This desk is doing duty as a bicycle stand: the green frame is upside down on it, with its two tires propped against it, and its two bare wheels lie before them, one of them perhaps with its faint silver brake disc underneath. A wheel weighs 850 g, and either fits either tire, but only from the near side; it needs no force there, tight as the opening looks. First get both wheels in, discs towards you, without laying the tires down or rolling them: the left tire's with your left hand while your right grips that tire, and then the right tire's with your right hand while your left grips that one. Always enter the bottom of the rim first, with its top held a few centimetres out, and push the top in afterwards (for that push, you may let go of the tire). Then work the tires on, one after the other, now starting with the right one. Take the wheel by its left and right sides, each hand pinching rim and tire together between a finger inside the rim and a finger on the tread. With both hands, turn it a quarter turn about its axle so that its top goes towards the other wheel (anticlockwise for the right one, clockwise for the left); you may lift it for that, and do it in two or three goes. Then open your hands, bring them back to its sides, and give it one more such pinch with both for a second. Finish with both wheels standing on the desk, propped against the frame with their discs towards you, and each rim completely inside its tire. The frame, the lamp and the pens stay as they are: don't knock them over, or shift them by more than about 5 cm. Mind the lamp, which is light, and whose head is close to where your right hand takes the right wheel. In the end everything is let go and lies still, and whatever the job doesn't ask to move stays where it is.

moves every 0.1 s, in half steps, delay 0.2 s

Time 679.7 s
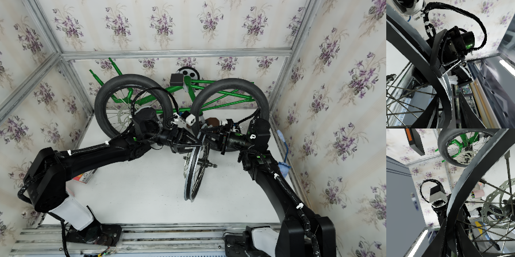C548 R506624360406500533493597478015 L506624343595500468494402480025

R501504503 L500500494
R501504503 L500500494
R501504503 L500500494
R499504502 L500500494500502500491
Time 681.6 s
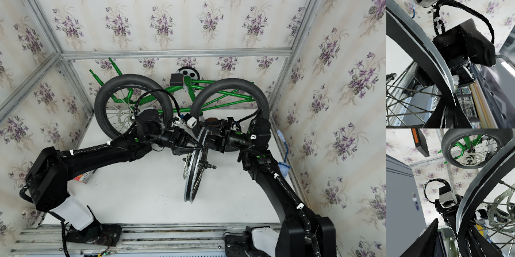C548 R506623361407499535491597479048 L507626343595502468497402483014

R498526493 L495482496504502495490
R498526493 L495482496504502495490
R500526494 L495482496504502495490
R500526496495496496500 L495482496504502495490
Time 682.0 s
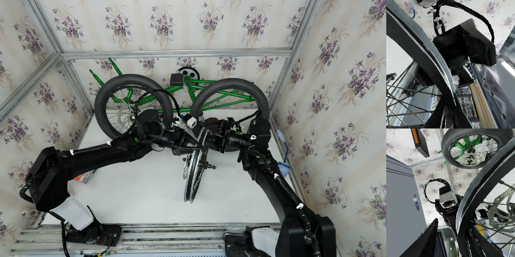C548 R506623361407498536491597480048 L507626343595502468497402483014

R500524496494496498500 L495482496505502493490
R500522496493496497500 L497482497507502494490
R500520496493498497500 L497482497507502494490
R501518498492498499500 L497480497509500493490
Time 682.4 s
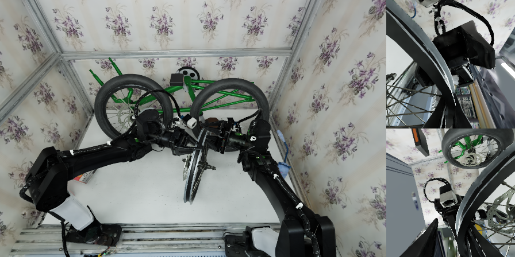C548 R506624360406498535491598482048 L507627343595503468498401485014

R500516500490498498500 L496480499509500493490
R508516496489498500500 L498480499509500493490
R515516493489498500500 L498480499509500493490
R537514486489500500500 L498480499509500493490
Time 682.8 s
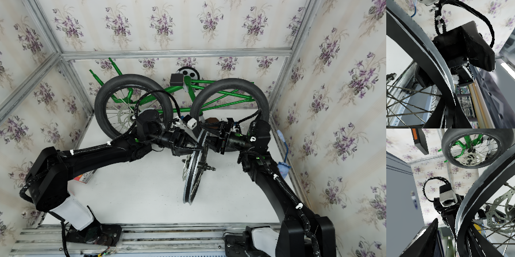C548 R505624360406498534492598483048 L507627343594503467498401485014

R558514481489502500500 L499480504509496493490
R560510482489508502500 L498480512505490491490
R548506480489512502500 L497480520504484491490
R526502478487516506500 L494482532498470489490
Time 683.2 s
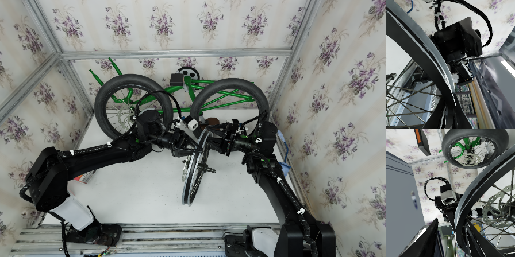C548 R514624359408498538491598484048 L507627340593502464496401485014

R513500482486520508500 L490484543492458486490
R510502491483526511500 L487484553487448484490
R511502500481532512500 L486474561485440482490
R509504504478536513500 L484464565487436478490
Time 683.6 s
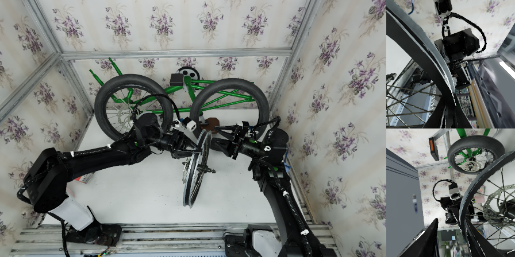C548 R517620355412495547489599489048 L506629341596500471496401488014

R509506505478536513500 L483458568488434476490
R512508509477538515500 L479454573488432474490
R515512512477540515500 L476454576486432474490
R516514515477540515500 L473456577486430474490
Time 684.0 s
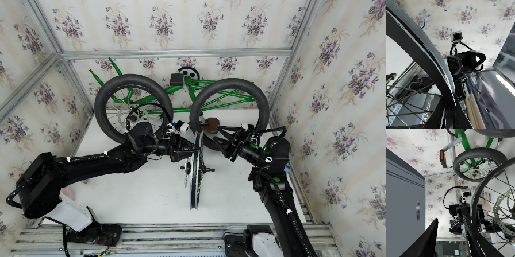C548 R518616353422491561483598492048 L505630345600496492496400495014

R516516515478540513500 L471456577485430473490
R517516517478542513500 L467454575485430471490
R517518517478542513500 L463450576486430469490
R517516517481544512500 L458446578487430467490
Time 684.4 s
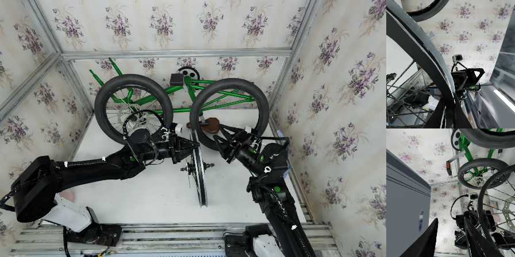C548 R518614352436488576476597494048 L505631351598494519494400502014

R521512518483546511500 L454442577487428465490
R521508518485546511500 L450438575488428463490
R523504519486548510500 L447436574486428463490
R523498519488548510495 L443436573487430461490
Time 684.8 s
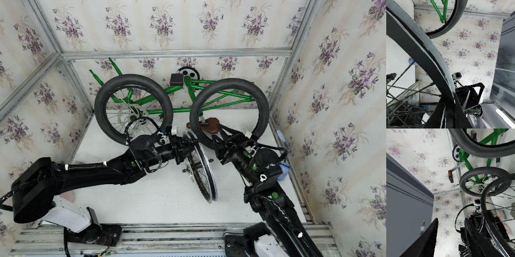C548 R517614353449489585472596495048 L504633357591494540491401506014

R523490517490548509495 L443438573487430461490
R523488517492548510495 L443438573486430458490
R518494520493548508500 L445438571486430458490
R516492519493548508500 L447438572484430458490
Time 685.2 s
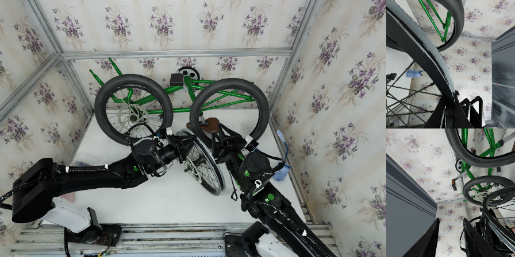C548 R518612353467489594467594499043 L501632362578494562486401509014

R515486516495548509500 L449438573485430456490
R517480513496546509495 L448442570484432458490
R517480511498546510495 L447452568483432460490
R515484510499546508495 L448460564482434461490
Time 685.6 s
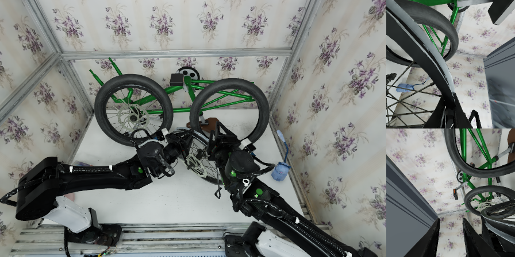C548 R518612356487492599466594503039 L499630368560493580477403509014

R511486511499544508500 L450468560481434461490
R510490508499540508500 L451472550484444464490
R509494505499536508500 L455476541487454465490
R507516503498528506500 L459476530492466469490
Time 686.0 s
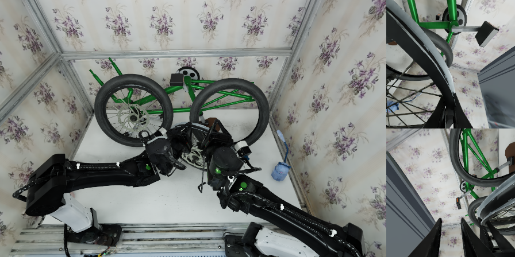C548 R518611358509492599466593510035 L497628374539495592469405508014

R503536503498522506500 L467478524495472473490
R501534503499512504500 L473478520497478473490
R495546502496506499500 L476476519497482473490
R490546503 L478472518498484471490
